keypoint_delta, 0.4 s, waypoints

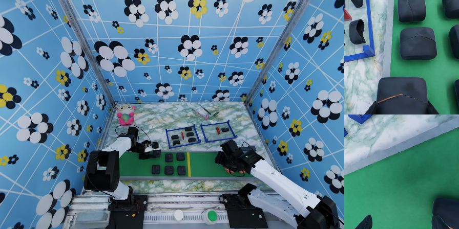R 279 796 301, -8 93 35, 91 22 -36, 66. L -118 822 366, 70 72 5, 1 7 -100, 52. Camera 893, -1 77 63, 100 1 0

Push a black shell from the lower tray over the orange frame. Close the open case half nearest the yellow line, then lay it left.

R513516483550519495540489485 L500513491502493504503501476
